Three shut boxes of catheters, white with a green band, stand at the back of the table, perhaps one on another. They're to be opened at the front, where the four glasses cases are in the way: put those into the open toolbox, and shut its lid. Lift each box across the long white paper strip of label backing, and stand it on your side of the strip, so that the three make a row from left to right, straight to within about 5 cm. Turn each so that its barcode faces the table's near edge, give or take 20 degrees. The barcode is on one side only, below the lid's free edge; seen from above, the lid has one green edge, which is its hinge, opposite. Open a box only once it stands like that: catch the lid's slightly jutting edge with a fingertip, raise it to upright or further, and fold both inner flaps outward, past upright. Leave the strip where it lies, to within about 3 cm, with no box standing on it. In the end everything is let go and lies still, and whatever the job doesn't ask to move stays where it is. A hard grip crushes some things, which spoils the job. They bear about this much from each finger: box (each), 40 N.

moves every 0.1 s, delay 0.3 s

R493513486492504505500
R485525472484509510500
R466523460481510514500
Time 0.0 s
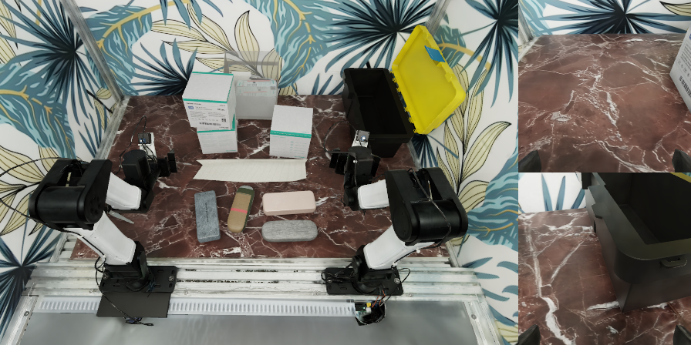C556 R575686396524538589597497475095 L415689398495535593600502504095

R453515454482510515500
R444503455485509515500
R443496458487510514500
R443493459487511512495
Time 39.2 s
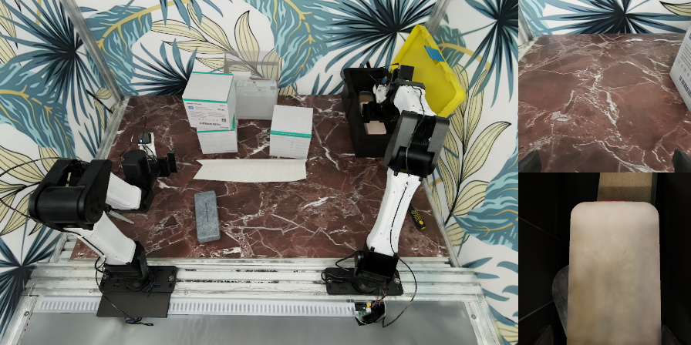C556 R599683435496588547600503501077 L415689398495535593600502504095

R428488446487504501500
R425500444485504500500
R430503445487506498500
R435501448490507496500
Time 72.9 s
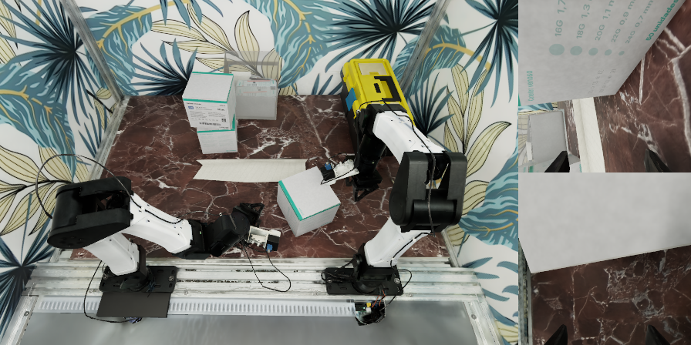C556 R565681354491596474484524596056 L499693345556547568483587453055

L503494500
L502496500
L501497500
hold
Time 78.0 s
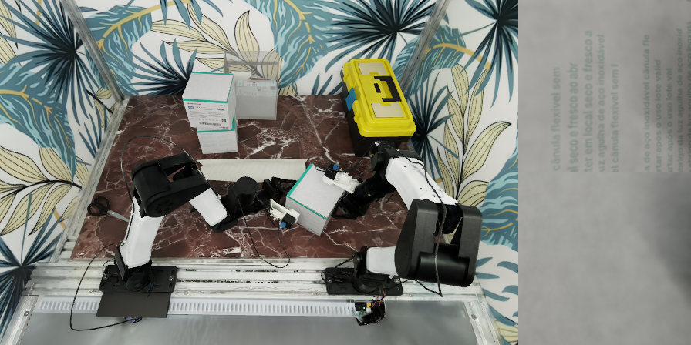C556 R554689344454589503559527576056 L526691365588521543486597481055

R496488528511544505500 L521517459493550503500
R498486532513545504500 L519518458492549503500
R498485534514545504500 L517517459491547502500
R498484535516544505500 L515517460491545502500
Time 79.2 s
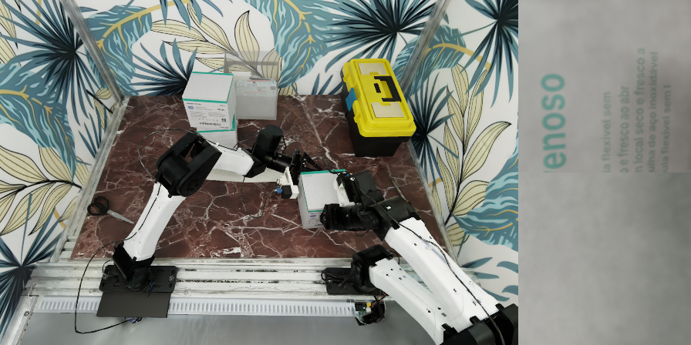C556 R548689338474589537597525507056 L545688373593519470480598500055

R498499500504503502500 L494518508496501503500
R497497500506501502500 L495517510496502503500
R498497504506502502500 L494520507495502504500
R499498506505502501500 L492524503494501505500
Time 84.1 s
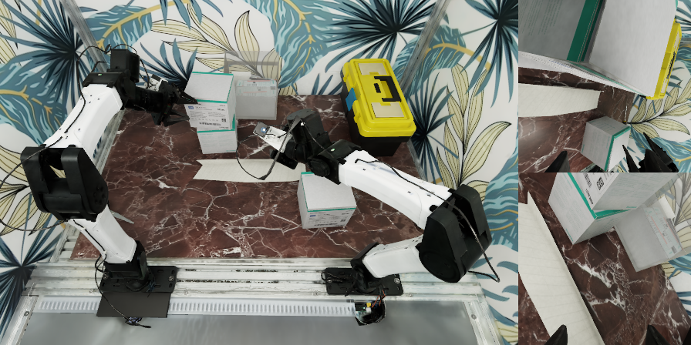C556 R507657387458556572540441570056 L447644403571560537548421538055

R463485555527486491500 L469506532479474493500
R472488541519491494500 L480506527488483496500
R480493531512494497500 L487504524494490499500
R488491519507496499500 L492499514498494501500
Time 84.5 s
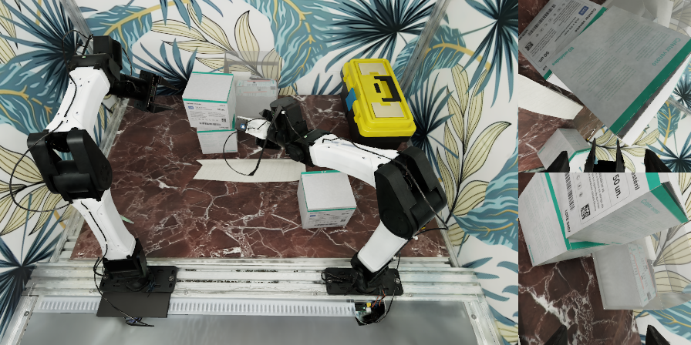C556 R497660404454547576522424561056 L436645414565565540525432569055

R493489512505497501500 L494495508500496502500
R496488508504497501500 L496494502501497502500
R496488506504498502500 L496493502501497502500
R495489506504498502500 L496493502502498502500
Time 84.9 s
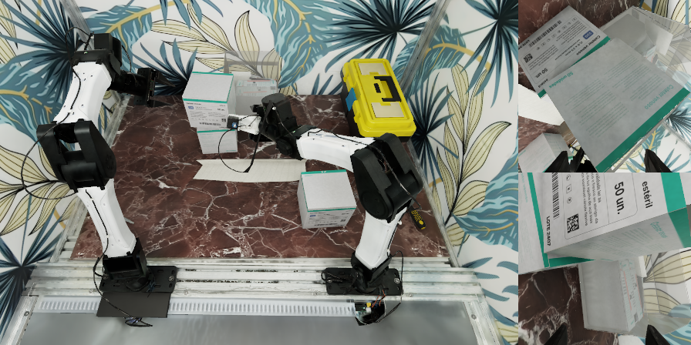C556 R492661412453543577515417554056 L432648421563566540516438577055

R496489506504498502500 L496493502502498502500
R496491505503498501500 L496494502502498502500
R498495504 L497494501
R499499502 L498495501
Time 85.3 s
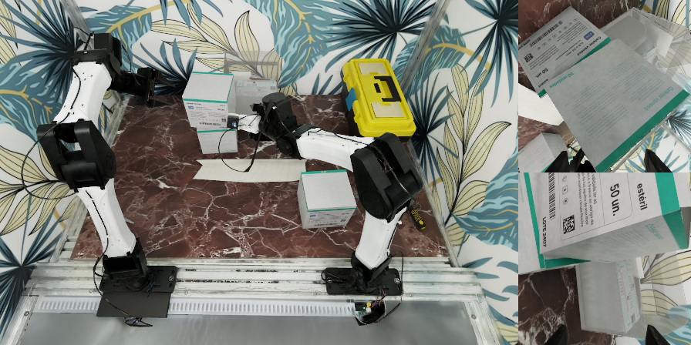C556 R491660413452541578515416553056 L432648421562567541515438577055

R499502500 L499495500
R500503499 L499495500
L500496499
L500496499
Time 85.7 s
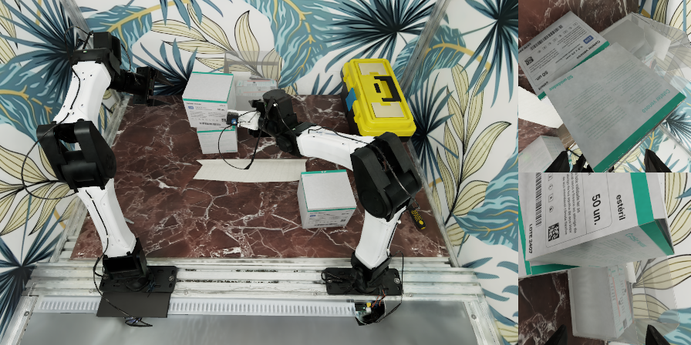C556 R490658414451539578515415551056 L432647421561567542515439577055

L501496499
L501496499
L501497500
L501498500
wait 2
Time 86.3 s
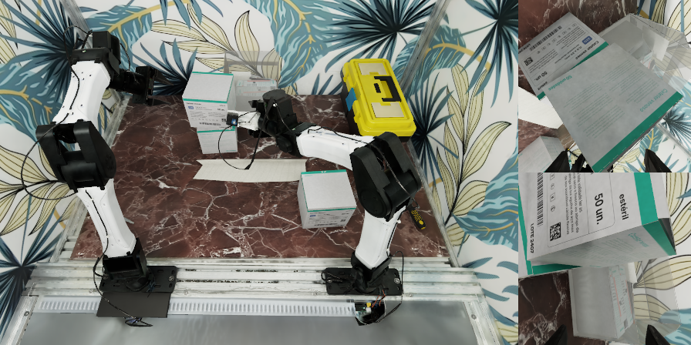C556 R490658414451539578515415551056 L431647421561567542515438577055

hold
R494494511509499497500 L500509507495498499500
R487488522519497493500 L500518513491495497500
R481490530522496492500 L505528522488494497500
R478493534523496491500 L511543526483494496500
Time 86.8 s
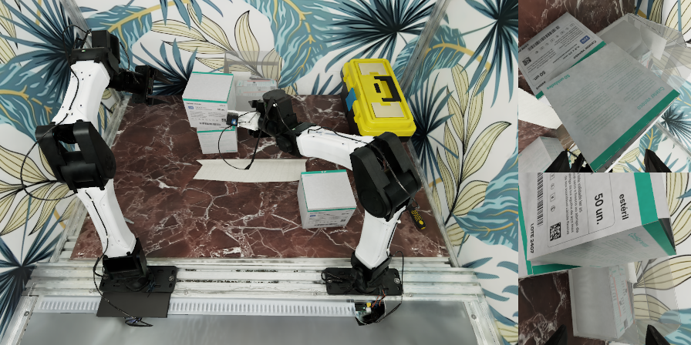C556 R490658414451539578514415551056 L431646421561567543515437577055

R482494528518498493500 L514546524484496497500
R486494522515499496500 L517541518486498498500
R493494515510500498500 L514529511490499499500
R496495512506501499500 L510521510494499499500
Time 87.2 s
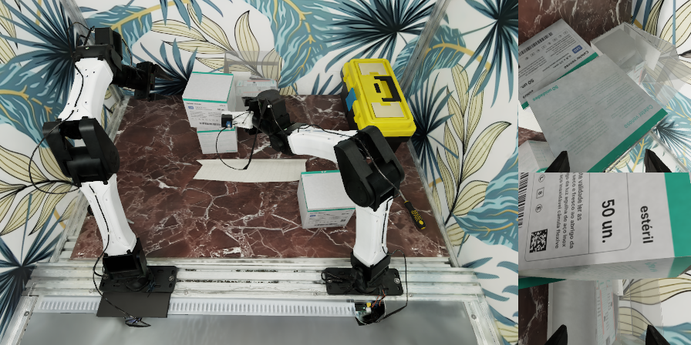C556 R484661423449530581503407536056 L432651429560568542508442581055

R494497509503502499500 L511518506495499500500
R490498507 L515518505496499500500
R487499504501501500500 L519518503496501499500
R483500501 L521518499495502498500
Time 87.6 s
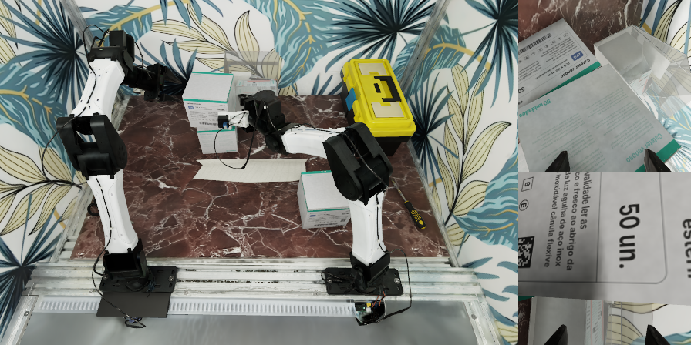C556 R482661426449526582500405531056 L435654432560569540507445583055

R476498494500496501500 L524514494494504496500
R473496490500492502500 L526510491494506494500
R468496483500488503500 L534505488495509491500
R463495478501485504500 L540502484495511489500
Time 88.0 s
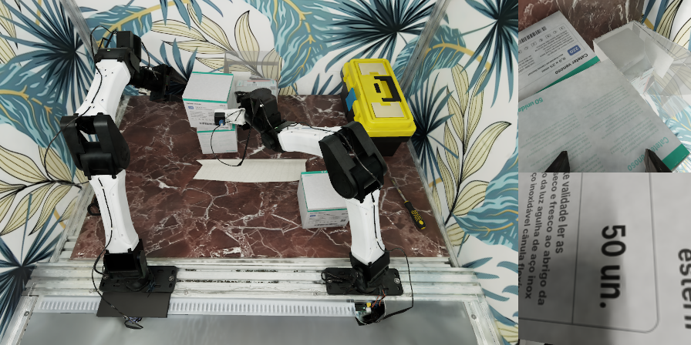C556 R479660428449525583501404529056 L439655432561569540507446584055

R456492473501483505500 L547500482495513488500
R450490468502481505500 L554498480495515487500
R451490468502481505500 L554498480495515488500
R451491468502481504500 L553498480495515488500
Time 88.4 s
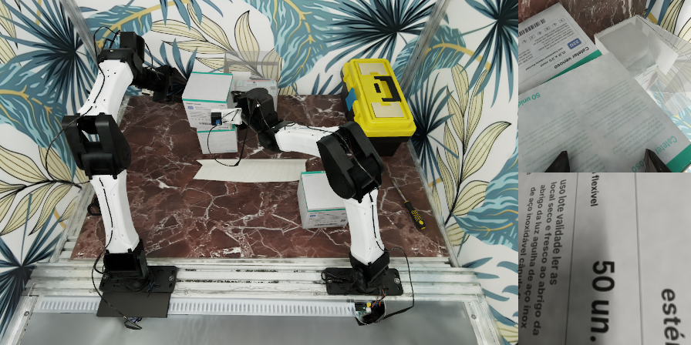C556 R477659427448524582501404529056 L441655432562569539507446584055

R452491469502481504500 L553499480495515488500
R452491469502481504500 L553498480495514488500
R452491469502481504500 L553498480495514488500
R451491468502481504500 L553499480495514488500
R452491468502481504500 L553498480495515488500
R452491468502481504500 L553499480495515488500
R453484469501482504500 L553490475492515487500
R455477469500483503500 L554481470490515486500
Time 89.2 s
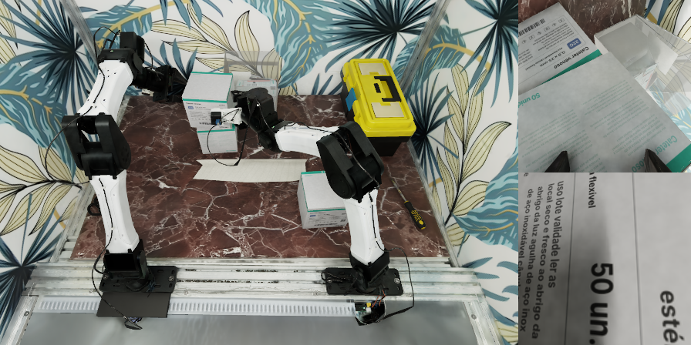C556 R477659427448524582502404529056 L441655432562568539507446584055

R454461460500484504500 L550465465494515487500
R454447450502485505500 L547454462500515487500
R451443431505484507500 L539463449502515487500
R448438417508483511500 L533466437505514487500
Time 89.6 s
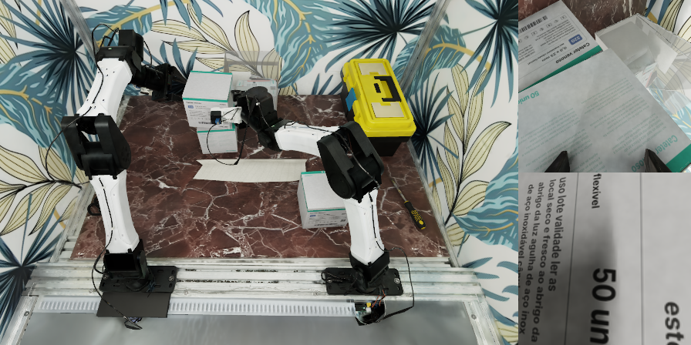C556 R477659428449525582502405530056 L441652431561569538507447585055

R446446407509482512500 L527474423503513487500
R448454407508482512500 L526483420501514487500
R451459410507483513500 L526490423500514486500
R453460412507484513500 L526494425499514485500
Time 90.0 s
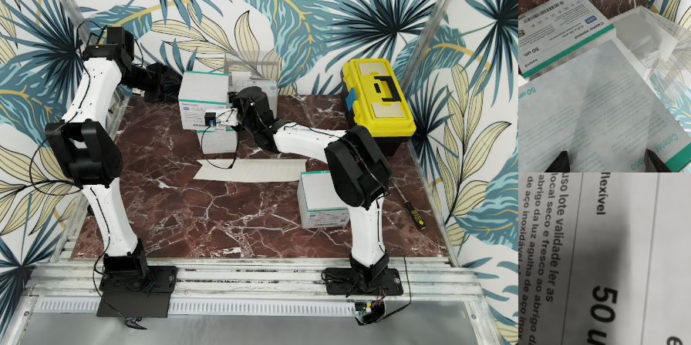C556 R475654418452529583500405532056 L438646419561569540505447585055

R455461414508484515500 L525498427500514485500
R456460415509484518500 L524501430502515485500
R457467419509484520500 L524510434502515484500
R457472422508484521500 L523518439503514484500
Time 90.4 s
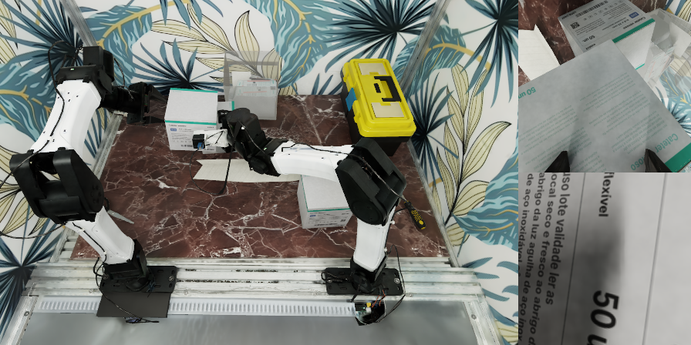C556 R469654395451529582498406533056 L432645395557570542503447585055

R458478426507484522500 L523527444502513484500
R458481430507484523500 L523532447502513485500
R459486435506484524500 L523535452502513485500
R459494439505485523500 L523538454503513485500
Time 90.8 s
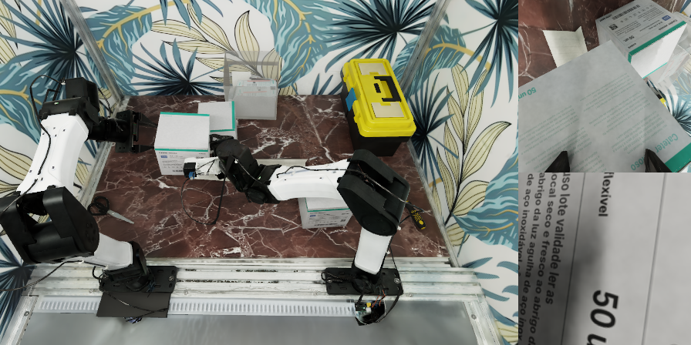C556 R464661377449528581497405531056 L428653377556570544501445584055

R461505446504485521500 L524541458502512484500
R462507449503485521500 L525543462501510483500
R464507458503485520500 L527540470500510483500
R466506464502486519500 L529537475498509483500
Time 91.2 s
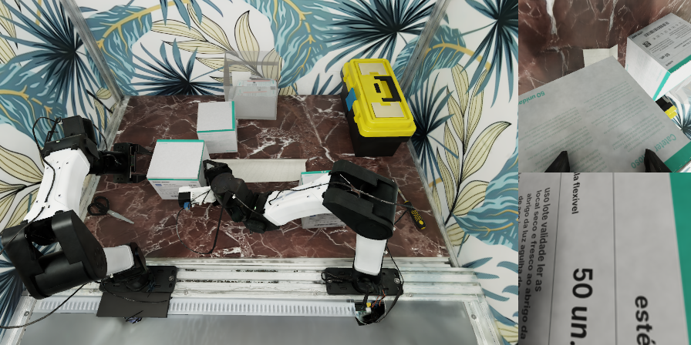C556 R460672363445525580498404529056 L423669366553570547501444583055

R474506473501488514500 L527530480497508484500
R480510479500490509500 L526527481494507486500
R489503486500494506500 L521518483494506489500
R496504490500497502500 L515515484492505492500
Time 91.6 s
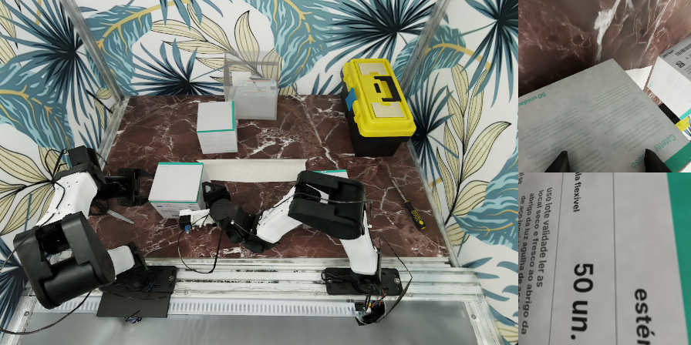C556 R458687358445525579498404528056 L422684361552571547501444583055

R503505493500499500500 L509513485492504495500
R510507497501501498500 L503514486493504497500
R512506496500500499500 L500510488493502496500
R513506495500499499500 L497507490493500494500
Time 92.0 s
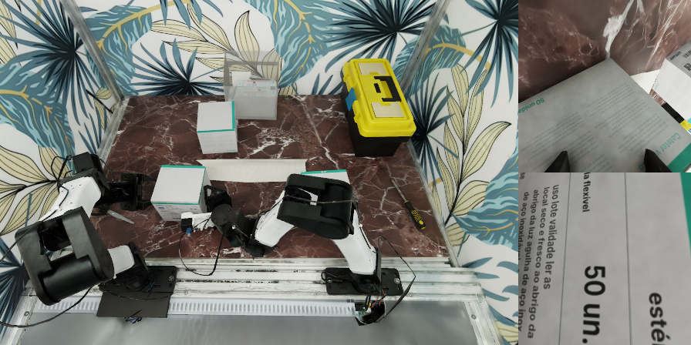C556 R459689359445524580499404528056 L422687361553570547503443582055

R509503495 L499505492494500494500
R505498497 L502502494496501495500
R502494498 L506500495497503495500
R502495498 L506500496497502496500
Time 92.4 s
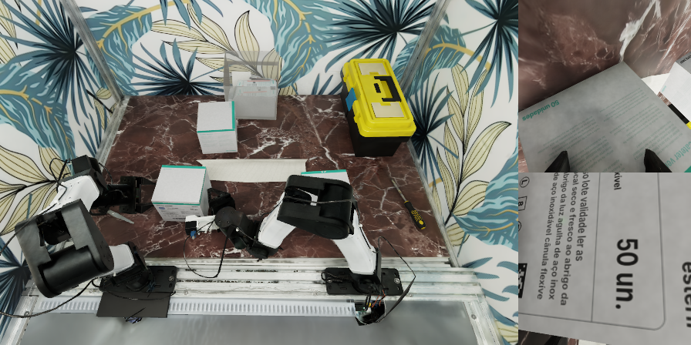C556 R462692358446525580497404528056 L421689359554571544502446584055

R502495498 L505500496497502496500
R502496498 L505501496497502496500
R501495498 L504501496498502496500
R500495499 L503501497498501497500
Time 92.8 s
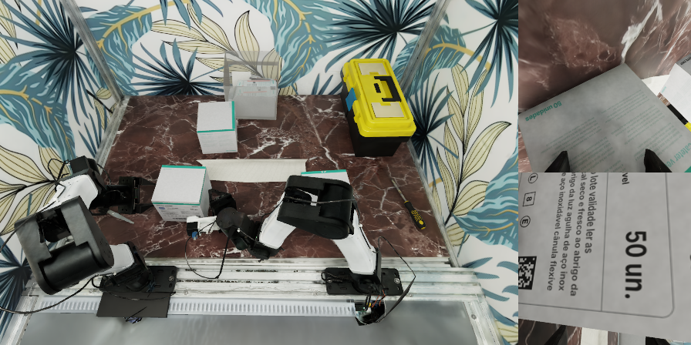C556 R462692357445525580497404528056 L420689358555571544502446584055

R500494499 L502500498
R500496499
R500498499
hold
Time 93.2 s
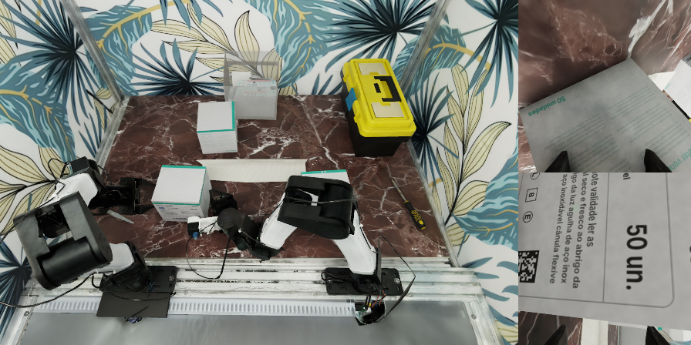C556 R462692357445525580497404528056 L421690357558570542501448586055

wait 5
R503495498494501510500 L495500509502501501500
R506489497488502521500 L490499517503501502500
R513487496480503530500 L486499527504504504500
R516487496474504536500 L484499533505506505500
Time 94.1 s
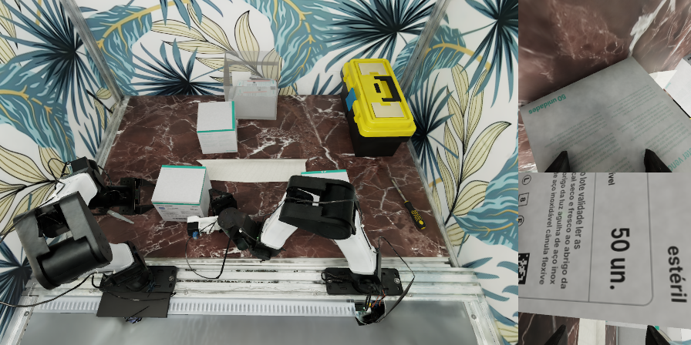C556 R463691357445524580499404528056 L421689357558570541501449586055

R521490502466507539500 L485500538507511507500
R523493507461508541500 L486501539508516509500
R524496515456511540500 L491501538512521512500
R524501518453512539500 L493502536514525514500
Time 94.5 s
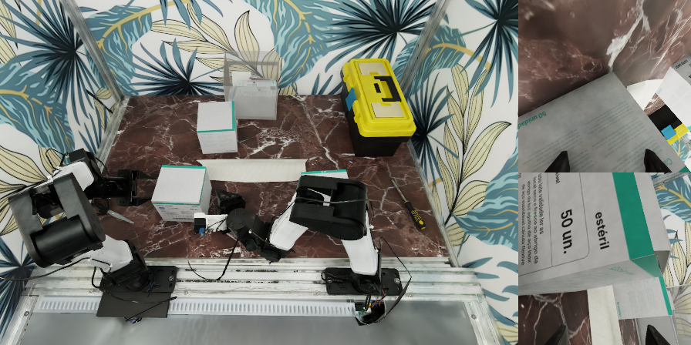C556 R467688354441524577521412543056 L417689365559570540503448585055

R521505520451512538500 L497503532517529516500
R521509521451513536500 L498504531518532517500
R519512524450514535500 L502504528520534518500
R517512525450515535500 L504504526521536518500
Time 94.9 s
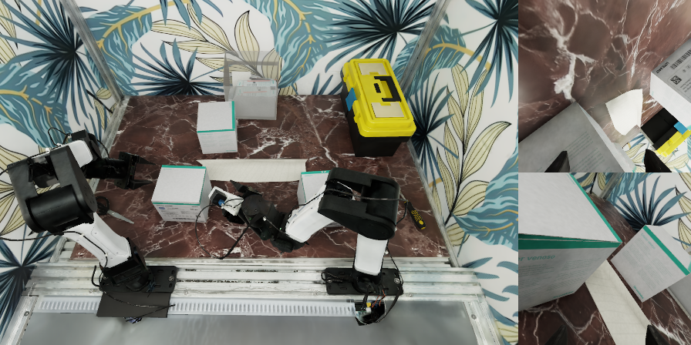C556 R476681361439527575561456566056 L414688381560571537528438573055

R514509528450516536500 L506504524522537519500
R509504530452517538500 L507505524523538519500
R506500532453519538500 L508505523524539518500
R506500533453519538500 L510506522524540518500
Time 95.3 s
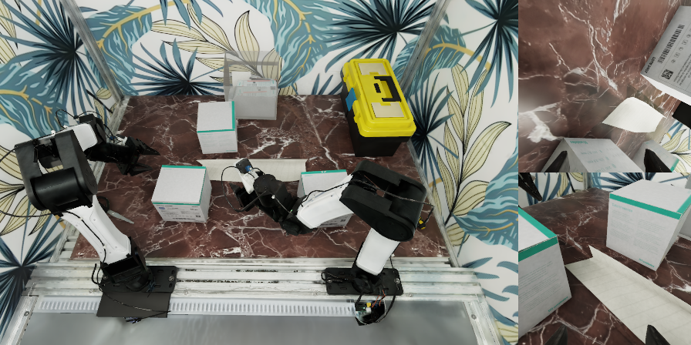C556 R484683370440537571578510561056 L414688391560573532558432544055

R505502534453520538500 L511506521525540518500
R505505536453521537500 L513505520525541518500
R503512536453521536500 L514505520526542517500
R503516538453521536500 L514505521527542517500
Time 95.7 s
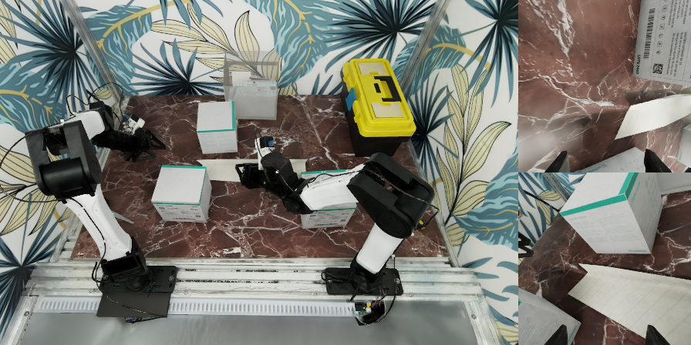C556 R487680382438541567574560531056 L417688400560575528577437502055

R503517542455521535500 L517506522527543517500
R502516546458520533500 L519506523527544517500
R500514546467517527500 L520505523525540515500
R499513544474513521500 L519506521522536513500
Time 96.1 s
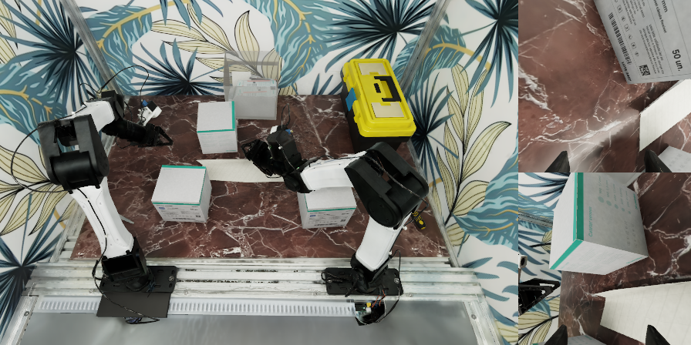C556 R489680393438544565552585492056 L421688407560576525578452460055

R499513535484508512500 L515505516515525509500
R500512530491505506500 L512505513510516506500
R501512518495503502500 L507506506505508504500
R501512511496502500500 L504506502502505503500
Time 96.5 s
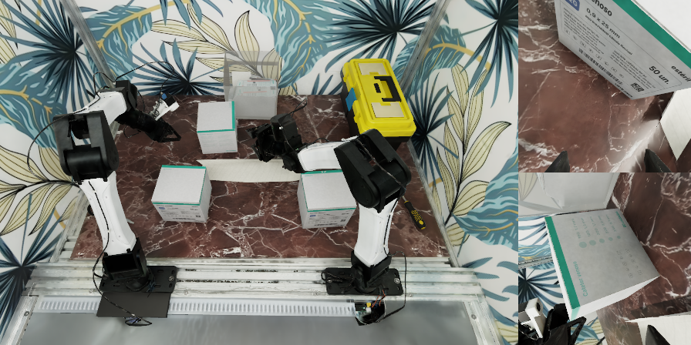C556 R490681410437544564522589460056 L428687416559577522558478422055

R502511506496501500500 L503506501500503502500
R502511506496501500500 L502506500
R502511506497501500500 L503506500
R502511506497501499500 L503507499
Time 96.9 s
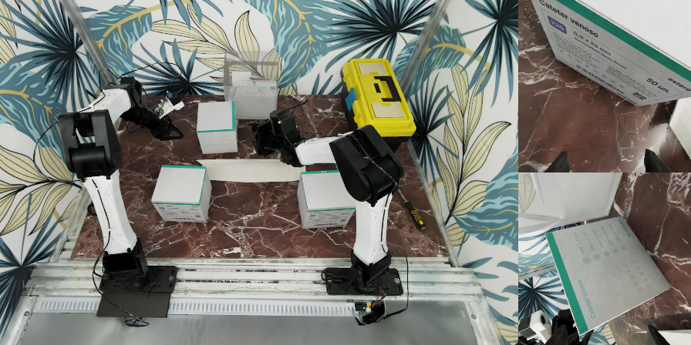C556 R490682412437544564519589458056 L429687418559577522554482418055

R502510505497501499500 L503506499
R502505503 L502504500
R501501502
hold
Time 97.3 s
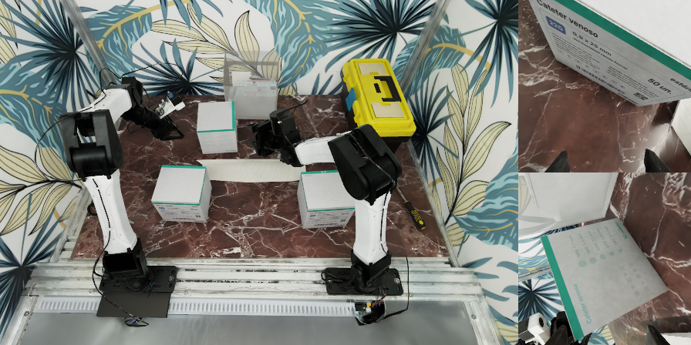C556 R490683413437545564519588457056 L430688418559578521553483417055

hold
hold
hold
R498505508496502503500 L506500504508512504500
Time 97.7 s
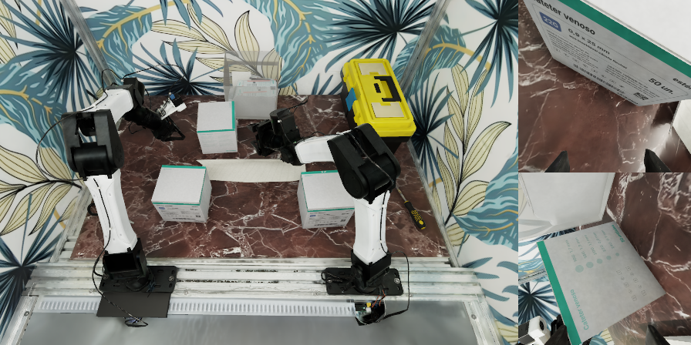C556 R490684414438546563519587455056 L430689418559578521553483417055

R495510516492504507500 L512501508516524508500
R490514528490505509500 L519501514522533511500
R486518534489506509500 L523501517525537512500
R484514531492505507500 L519501516522531510500
R484510525495504506500 L514500514518525507500
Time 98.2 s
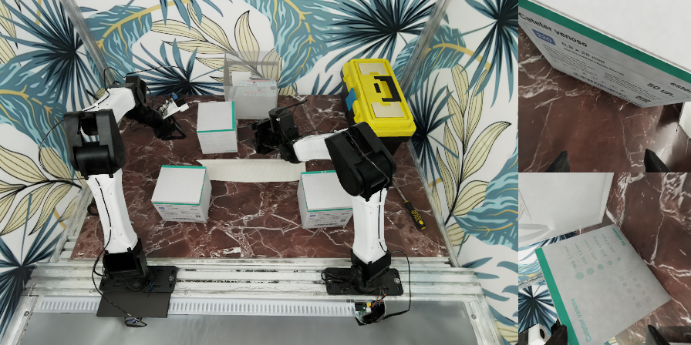C556 R489686419437546563513586451056 L433689420558579520538495408055

R489506516497503504500 L507500511512516505500
R493504512498502503500 L504499511508510503500
R492503507499502501500 L506500507504503501500
R490502503 L511500504501499500500
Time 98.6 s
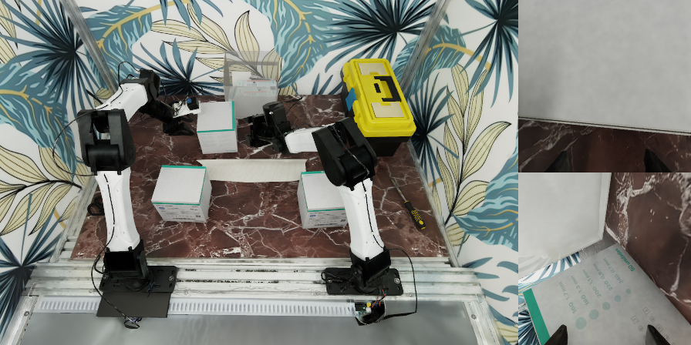C556 R485690428437546563506584445056 L439689425557580520513515402055

R487501499 L515500501499499499500
R483501496500499500500 L517500500499499498500
R476498490501495501500 L519497499499501495500
R472495486501492503500 L521494499500502493500
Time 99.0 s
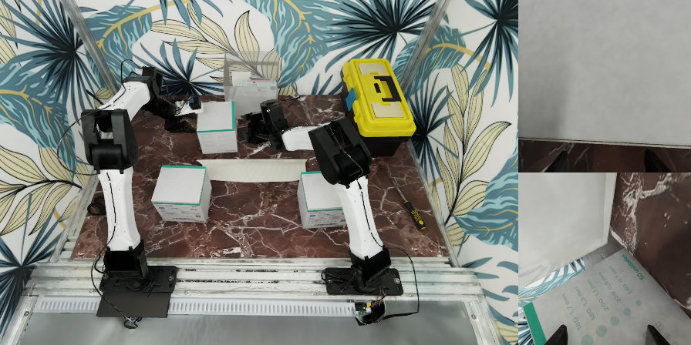C556 R483691431437545564503583445056 L441689427557580521507520402055

R467492479501488505500 L529490496500504489500
R459487473502484506500 L540486494501507486500
R452484467503482507500 L546484492501509485500
R444481462504480507500 L553483490501510484500
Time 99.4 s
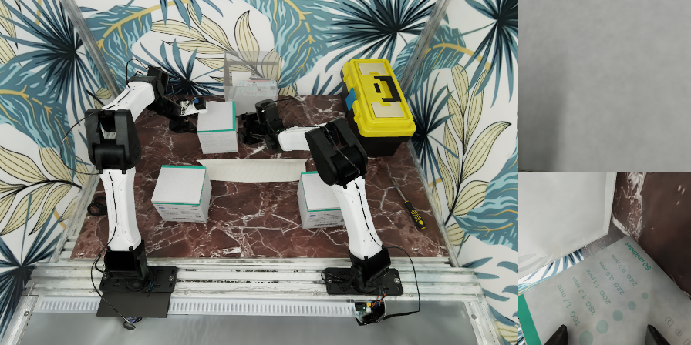C556 R479690431436544563503583445056 L444689427557580520506520402055

R445481462504480507500 L552483490501510484500
R446481463504480507500 L552483491501510484500
R446481463504480507500 L552483491501510484500
R446481463504480507500 L552483491501510485500
R446481463504480507500 L552483491501510484500
R446481463504480507500 L552483490501510484500
R446481463504480507500 L552483491501510484500
R446481463504480507500 L552483490501511485500
R446474460503479507500 L552474487499509484500
R446467457501478506500 L552464483496508484500
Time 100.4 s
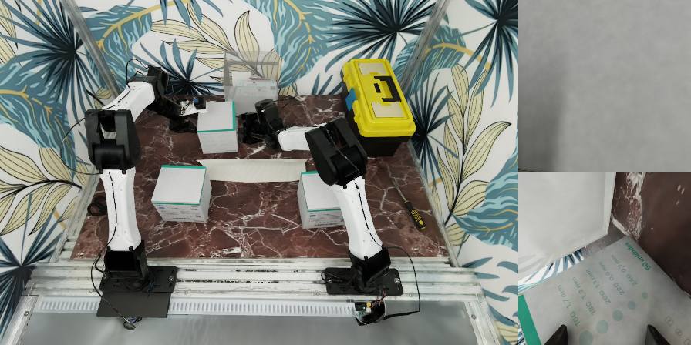C556 R479690431436544563503583444056 L444689427557580520507519402055

R448451449501472505500 L552444491500503485500
R449434441502467506500 L553426500507499485500
R460428426504458507500 L560418495515489485500
R468425413507448510500 L564407491522480484500
R474437404506443512500 L566410478525473483500
